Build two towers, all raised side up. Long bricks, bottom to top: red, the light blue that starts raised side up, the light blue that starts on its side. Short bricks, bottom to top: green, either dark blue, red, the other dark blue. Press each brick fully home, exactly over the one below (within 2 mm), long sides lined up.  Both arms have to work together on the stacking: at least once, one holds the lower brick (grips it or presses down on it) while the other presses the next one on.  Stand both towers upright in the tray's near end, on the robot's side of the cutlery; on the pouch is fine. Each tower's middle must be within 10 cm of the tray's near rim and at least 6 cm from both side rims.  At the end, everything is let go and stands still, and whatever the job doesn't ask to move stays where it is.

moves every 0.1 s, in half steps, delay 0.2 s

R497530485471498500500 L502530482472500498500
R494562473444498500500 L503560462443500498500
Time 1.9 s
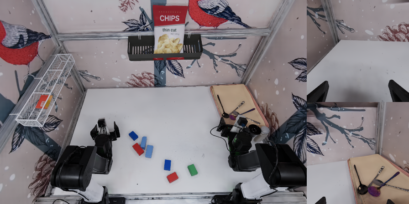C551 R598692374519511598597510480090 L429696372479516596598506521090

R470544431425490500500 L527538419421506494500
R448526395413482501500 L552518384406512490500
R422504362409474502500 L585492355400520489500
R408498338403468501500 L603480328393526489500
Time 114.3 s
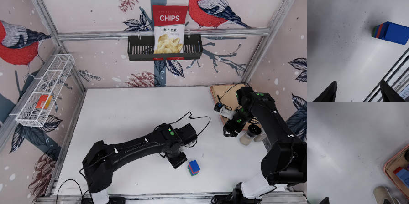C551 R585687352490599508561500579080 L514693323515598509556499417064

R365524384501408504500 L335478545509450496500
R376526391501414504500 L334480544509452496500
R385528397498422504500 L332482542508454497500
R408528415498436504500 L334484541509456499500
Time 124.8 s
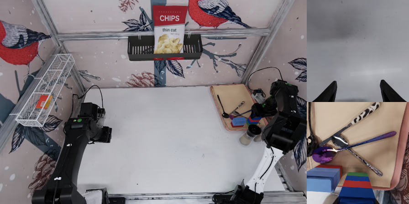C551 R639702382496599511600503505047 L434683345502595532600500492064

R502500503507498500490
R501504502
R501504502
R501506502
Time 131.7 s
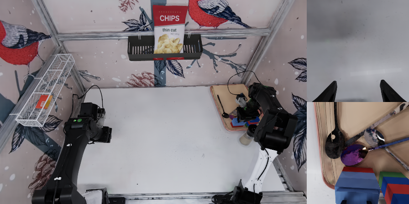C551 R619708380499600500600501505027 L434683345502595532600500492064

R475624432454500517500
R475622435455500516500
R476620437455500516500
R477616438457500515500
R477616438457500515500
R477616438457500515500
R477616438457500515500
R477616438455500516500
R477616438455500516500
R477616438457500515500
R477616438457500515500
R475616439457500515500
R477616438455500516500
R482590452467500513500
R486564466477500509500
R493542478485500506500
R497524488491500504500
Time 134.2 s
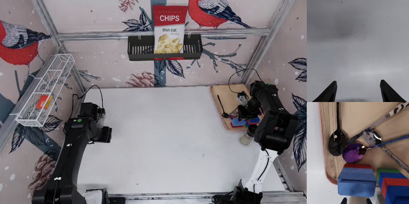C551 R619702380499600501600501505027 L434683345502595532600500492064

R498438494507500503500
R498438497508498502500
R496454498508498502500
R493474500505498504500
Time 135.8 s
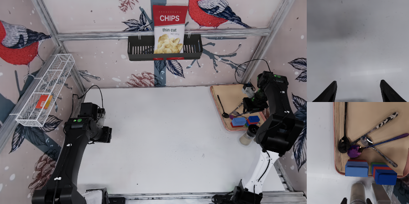C551 R620687381499600509600501505027 L434683345502595532600500492064

R500508500
R500508500
R500508500
R500506500
R500506500
R500506500
R500506500
R500506500
R500506500
R500504500
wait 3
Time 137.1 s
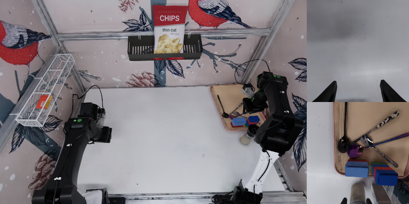C551 R620688380499600508600501505027 L434683345502595532600500492064

hold
hold
hold
hold
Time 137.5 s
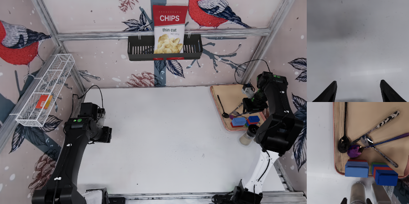C551 R620688380499600508600501505027 L434683345502595532600500492064

hold
hold
hold
hold
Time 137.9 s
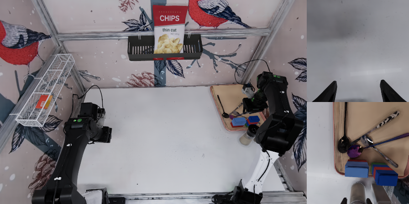C551 R620688381499600508600501505027 L434683345502595532600500492064

hold
hold
hold
hold
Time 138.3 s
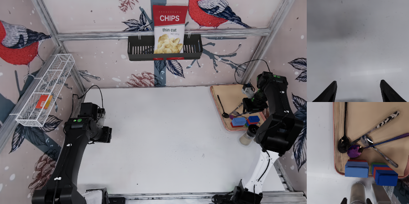C551 R620688381499600508600501505027 L434683345502595532600500492064

done
